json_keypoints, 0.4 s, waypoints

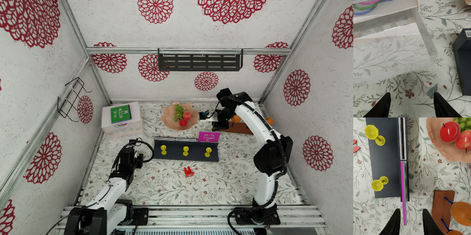R 390 -131 191, 11 27 -96, 99 -8 9, 30. L 286 302 69, 76 7 -64, 0 -99 -11, 58. Camera -115 75 894, 63 -1 -78, 0 -100 0
{"right": {"points": [376.3, -162.7, 305.5, 365.1, -128.5, 188.4, 414.4, -132.7, 193.0]}, "left": {"points": [194.6, 294.3, 146.2, 286.1, 263.5, 64.8, 286.3, 341.2, 73.3]}}

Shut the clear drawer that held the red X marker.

{"right": {"points": [369.6, -156.8, 290.9, 352.0, -125.2, 173.8, 401.0, -128.2, 176.0]}, "left": {"points": [194.6, 329.9, 131.2, 304.3, 305.5, 69.2, 287.2, 394.5, 70.3]}}
